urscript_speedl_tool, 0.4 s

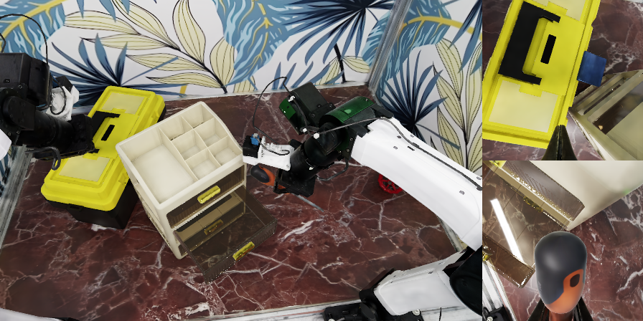R 80 573 372, -37 92 13, 26 -3 96, 22. L -305 513 426, 14 87 48, 98 -21 8, 0. Camera 774, 0 80 60, 100 0 0

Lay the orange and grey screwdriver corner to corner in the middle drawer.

speedl(in_tool([0.111, -0.105, 0.005, 0.17, 0.12, -1.19]), a=5) # right
rq_move(255) # right
speedl(in_tool([0.000, 0.000, 0.000, 0.00, 0.00, 0.00]), a=5) # left
rq_move(255) # left
